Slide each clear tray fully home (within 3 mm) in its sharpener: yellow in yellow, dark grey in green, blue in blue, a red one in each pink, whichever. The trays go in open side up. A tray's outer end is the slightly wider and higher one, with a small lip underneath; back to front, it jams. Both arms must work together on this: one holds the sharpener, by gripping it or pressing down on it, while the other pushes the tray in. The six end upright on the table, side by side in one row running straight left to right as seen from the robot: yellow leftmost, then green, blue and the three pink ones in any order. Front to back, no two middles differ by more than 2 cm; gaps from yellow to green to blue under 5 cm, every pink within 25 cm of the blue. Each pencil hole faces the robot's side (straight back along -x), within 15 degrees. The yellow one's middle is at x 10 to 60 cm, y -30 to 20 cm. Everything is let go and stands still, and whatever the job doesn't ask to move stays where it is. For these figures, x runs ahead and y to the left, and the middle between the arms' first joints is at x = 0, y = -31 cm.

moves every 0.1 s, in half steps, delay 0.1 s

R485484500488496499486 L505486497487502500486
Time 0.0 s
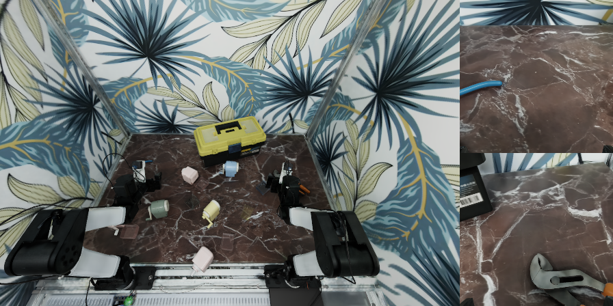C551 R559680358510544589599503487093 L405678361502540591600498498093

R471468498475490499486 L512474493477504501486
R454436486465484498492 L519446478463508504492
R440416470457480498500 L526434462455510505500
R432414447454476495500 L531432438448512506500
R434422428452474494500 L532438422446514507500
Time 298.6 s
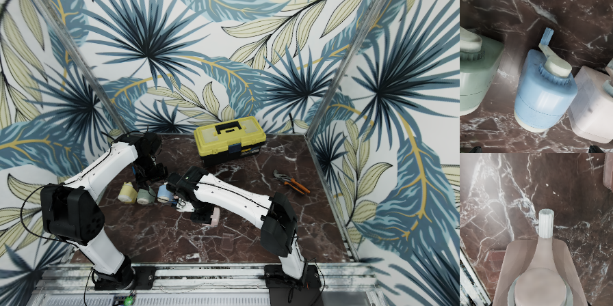C551 R479667306511599499514499599053 L422669337504599491592500539074

R490480497500504506490
R490480497500504506490
R490480499500504506490
R490482499500504506490
R494488498
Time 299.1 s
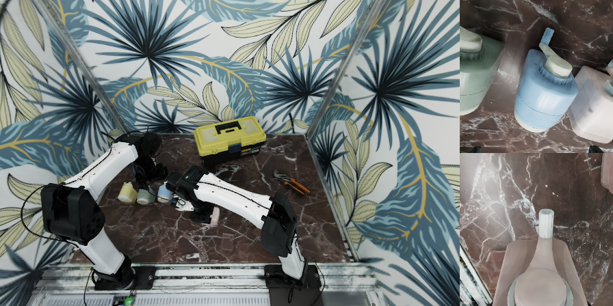C551 R478665306510600499516499599053 L422669337504599490592500539074

R499494498
hold
hold
hold
hold
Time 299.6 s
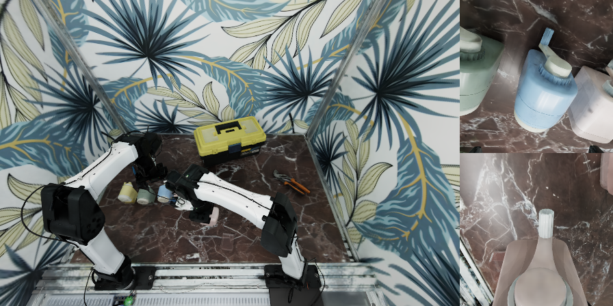C551 R478665306509600499517500599053 L422669337504599490592500539074

R506496516502514501490
R509492532501528502490
R515492546501540502490
R520496554499546502490
R521504550498548499490
R520510546496548499490
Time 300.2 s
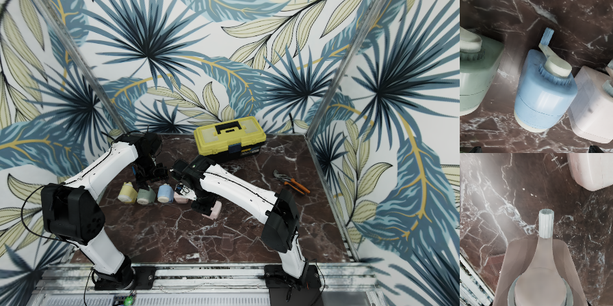C551 R480662313506600499536499593053 L422669337504599490592500539074

R520510544496548499490
R522510544498548499490
R524510547498550499490
R524512547498550499490
R521512548498550499490
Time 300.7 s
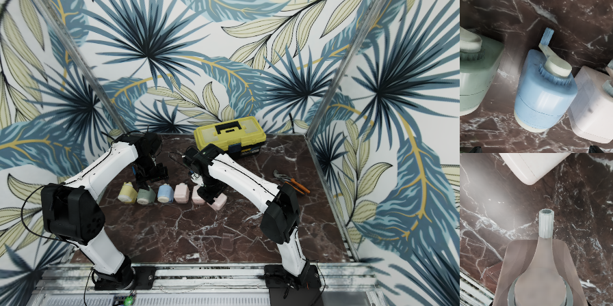C551 R485662322504600496563500578053 L422669337504599490592500539074

R524514547498550499490
R526514545498548499490
R528514546498548499490
R528514548498548499490
R529516548498550499490
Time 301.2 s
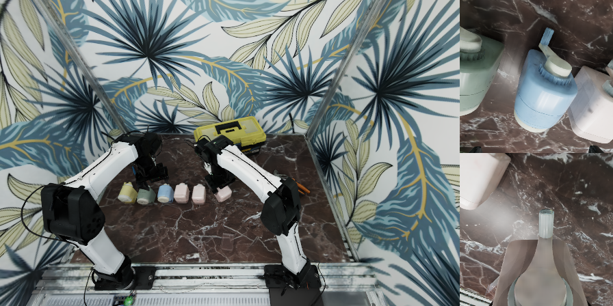C551 R491663331502600494584501554053 L422669337504599490592500539074

R531518545498550499490
R533518543496550499490
R533520545498548501490
R532520547498548501490
R534522546498548501490
